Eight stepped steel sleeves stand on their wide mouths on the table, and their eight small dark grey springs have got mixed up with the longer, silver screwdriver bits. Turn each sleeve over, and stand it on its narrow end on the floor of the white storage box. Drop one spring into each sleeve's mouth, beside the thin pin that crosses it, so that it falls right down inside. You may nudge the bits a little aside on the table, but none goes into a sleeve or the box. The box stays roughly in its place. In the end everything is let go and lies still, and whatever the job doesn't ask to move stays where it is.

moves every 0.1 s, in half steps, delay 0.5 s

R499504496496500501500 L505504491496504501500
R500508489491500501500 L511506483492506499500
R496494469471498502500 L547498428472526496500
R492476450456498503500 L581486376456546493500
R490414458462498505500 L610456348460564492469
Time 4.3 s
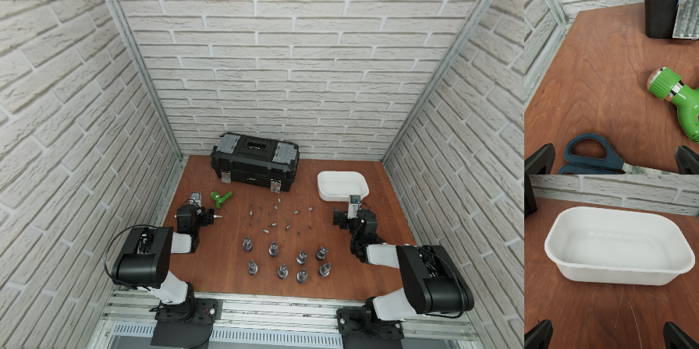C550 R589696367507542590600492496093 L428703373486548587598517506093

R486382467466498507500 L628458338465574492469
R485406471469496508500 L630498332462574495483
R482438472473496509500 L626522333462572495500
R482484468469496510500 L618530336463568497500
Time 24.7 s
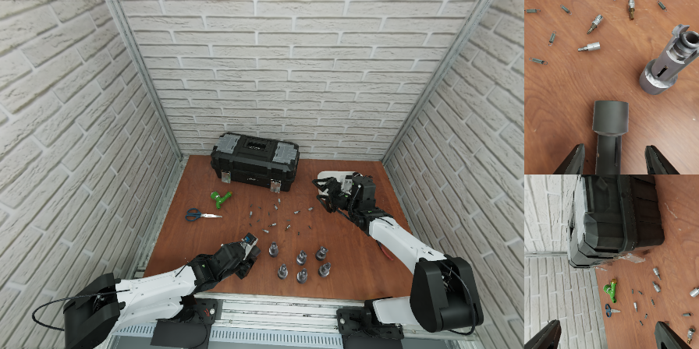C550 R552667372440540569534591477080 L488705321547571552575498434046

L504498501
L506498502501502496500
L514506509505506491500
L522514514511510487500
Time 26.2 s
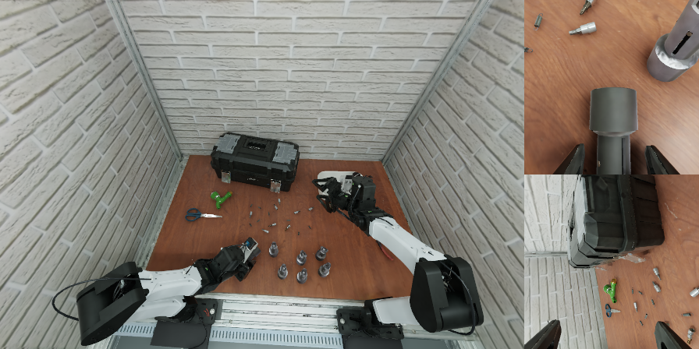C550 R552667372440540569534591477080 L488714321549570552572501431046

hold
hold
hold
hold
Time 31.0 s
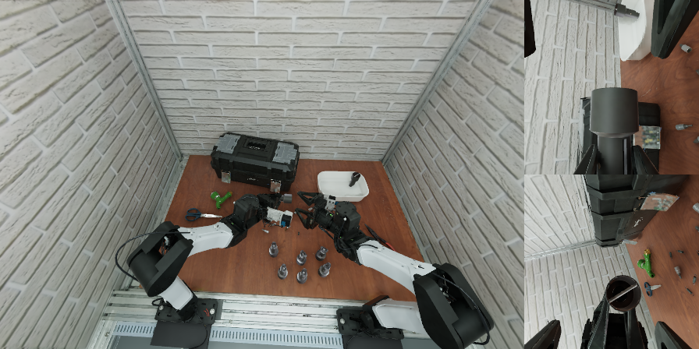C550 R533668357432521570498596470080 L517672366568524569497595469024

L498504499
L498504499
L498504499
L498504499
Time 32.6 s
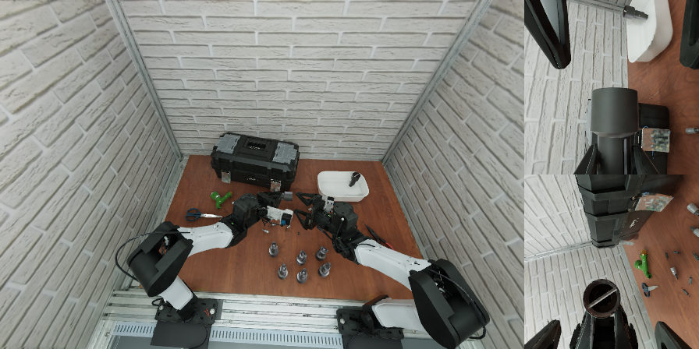C550 R530672359432523570500595468080 L517670366569522569499596471024

R495480513506500502460
R495488507504500501460
R496492505502500501465 L502494501
R496492505502500501464 L501494503
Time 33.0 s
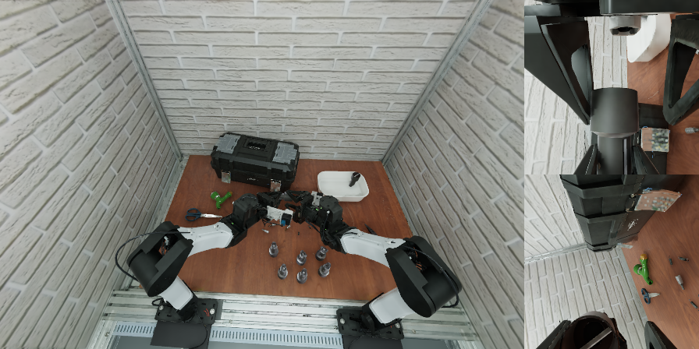C550 R523673366432523570499595469054 L517671366569522569499596470024

R495492507502500501464 L502494501
R496492505 L502494501500500500540
R496492505 L500494500500500500540
R499490504 L499496502500498500540
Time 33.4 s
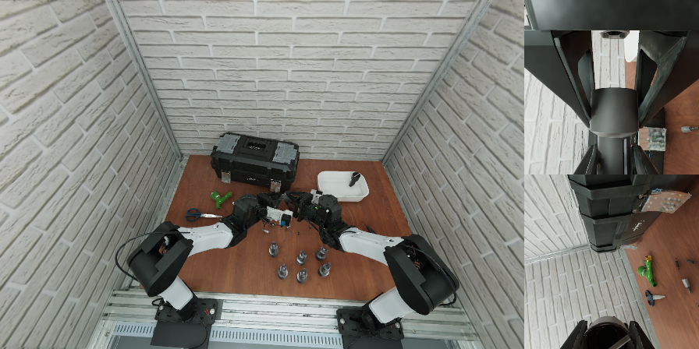C550 R523672367432521570499595470037 L517671366569523569498595470024

R498472506507500505490 L500512500494500504519
R501470504507500505490 L488510487494500504514
R501468504509498505490 L473512475494500506506
R513466500511496506490 L456520452485498507500
R527472495508496507490 L443532435478498509500
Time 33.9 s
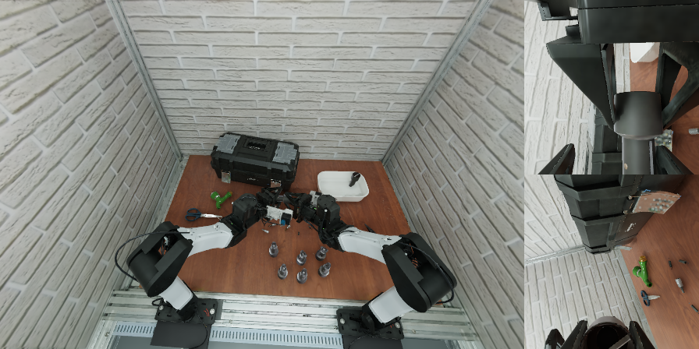C550 R523675367433525570500594467037 L517669366569520570500596472066

R547490494505492493490 L449560416446490504500
R562504493503488480490 L461594401415484499500
R586520503503478450490 L474612382391482495482
R601534515503470427490 L479620363379482495482
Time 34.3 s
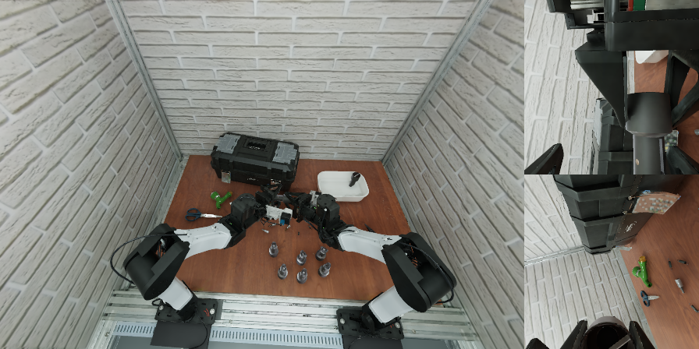C550 R523674367433524570500594467037 L515665364569516570503597475079

R615522541507468411490 L484618360380482491490
R623506555511466404490 L487606364384482486500
R624512562510466402490 L496616369389482479500
R629530561502468399490 L499628372390484475500
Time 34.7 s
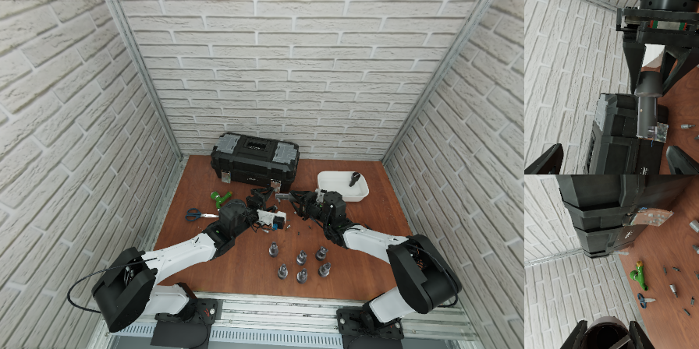C550 R532676369434531568508594466037 L511659351570521568514589457072

R634542559498472399490 L498654370391486478500
R638540560496474399490 L496664369393488483500
R643528564499476397490 L494638392418494492500
R645514569501476396490 L489606418442498501500
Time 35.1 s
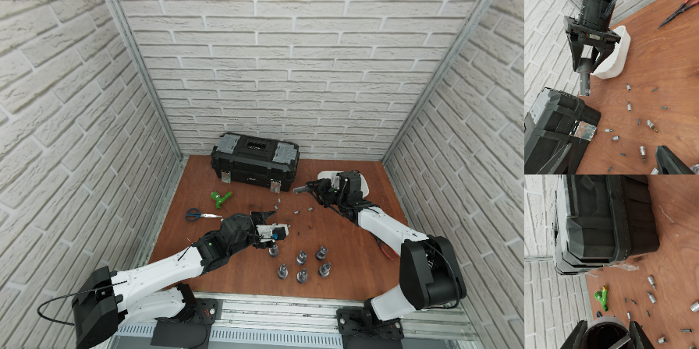C550 R552671383447551568550584477037 L513664330575539553527555421062

R642514577504480400490 L485574454469500510500
R640518584507482403490 L483564470484502515500
R607548570509488429490 L481560481489502519500
R577570557511494453490 L478562484491502520500
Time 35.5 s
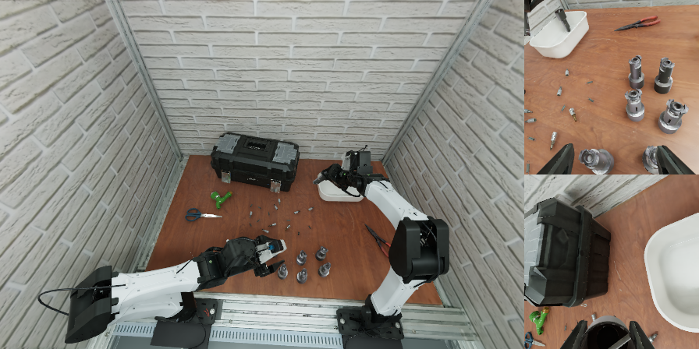C550 R572672398470569566585551485037 L515683310580549535534510407062

R542590532506496477490 L478562486492502523500
R519600518505498491490 L478562486492504523500
R511594504501498496490 L478562486494504523500
R509584499499500497490 L478564486494504523500
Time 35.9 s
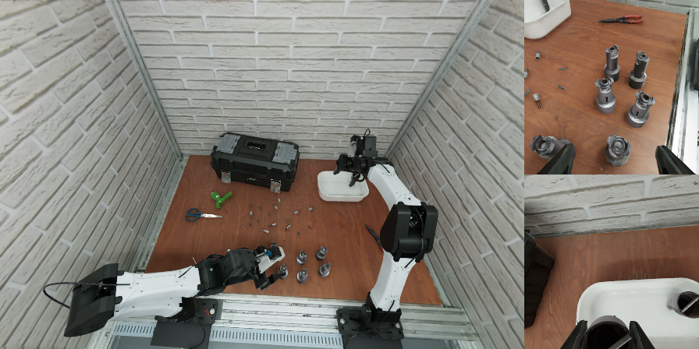C550 R591673413498571570599509495037 L515685306582548531535499406062

R508562501 L478558486494502521500
R509546505 L483542489494502517500
R508542501502500501490 L489522494497502509500
R506544494498500499490 L494510500
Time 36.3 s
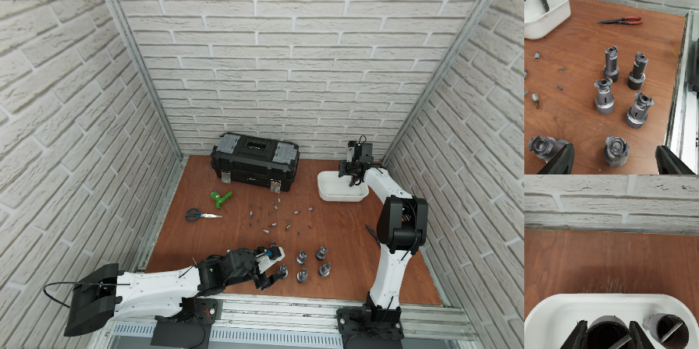C550 R595688416502572570600500496037 L515685306582548530535499406062

R507538492 L497502501
R508532490
R507524492
R507520492
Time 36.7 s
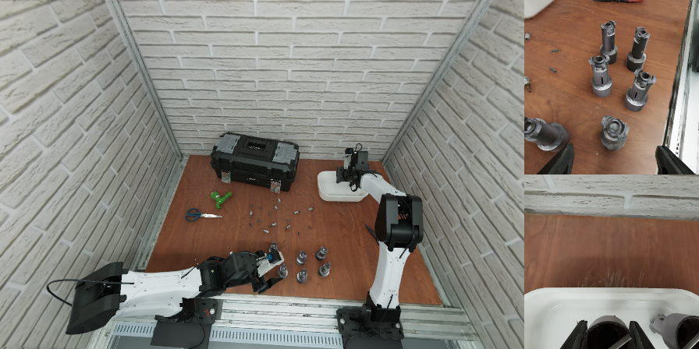C550 R595695416502572570600500497037 L513692304578556528534499406062

R507522492
R507522492
R507518492
R506512496
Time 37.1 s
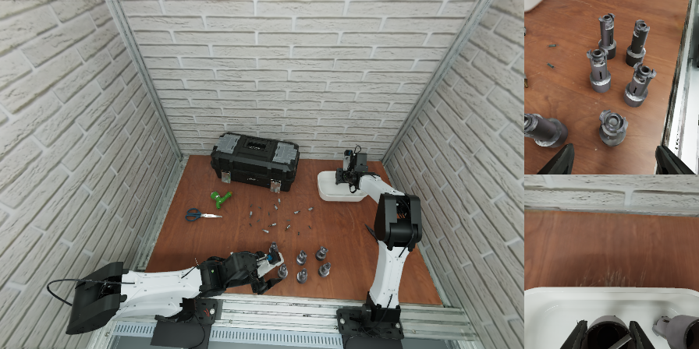C550 R595697416502572569600500497037 L513693303578557527534499406062

R506506500
R504502501
hold
hold
